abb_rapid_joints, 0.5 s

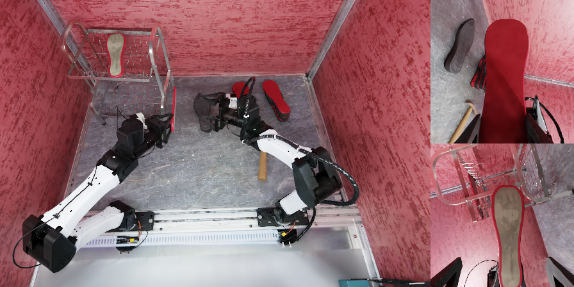R joints 28 88 53 26 -33 99, 362 -9 255, 48 87 -15, -28 -1 -96, 95. L joints -30 56 41 -3 5 -91, 303 118 258, 78 -54 -32, 29 -14 95, 48. Camera -148 -24 955, 46 -2 -89, -4 -100 1
T_ROB_R: MoveAbsJ [28.2,88.3,52.7,25.6,-33.0,99.1], vmax, fine, tool0;
T_ROB_R: g_MoveTo 94.6;
T_ROB_L: MoveAbsJ [-30.1,56.2,41.0,-3.2,5.4,-91.1], vmax, fine, tool0;
T_ROB_L: g_MoveTo 47.9;

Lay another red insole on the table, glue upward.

T_ROB_R: g_MoveTo 94.7;
T_ROB_L: MoveAbsJ [-28.9,56.9,38.8,4.8,7.7,-97.1], vmax, fine, tool0;
T_ROB_L: g_MoveTo 33.2;
